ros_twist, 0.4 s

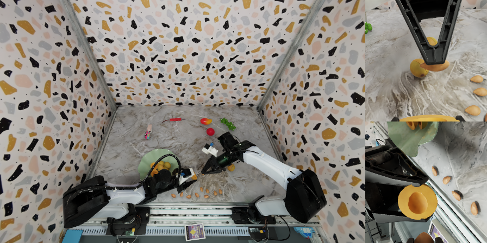R 160 -62 152, -27 77 -58, 19 -54 -82, 16. L 148 -4 120, 38 -88 -28, -93 -35 -12, 44. Camera -137 54 876, 65 -1 -76, 0 -100 1

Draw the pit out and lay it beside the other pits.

right_twist: {linear: {x: -0.001, y: 0.001, z: -0.001}, angular: {x: 0.00, y: 0.01, z: 0.00}}
right_gripper: {position: 0.014}
left_twist: {linear: {x: 0.004, y: -0.001, z: 0.004}, angular: {x: -0.02, y: -0.01, z: 0.00}}
left_gripper: {position: 0.043}
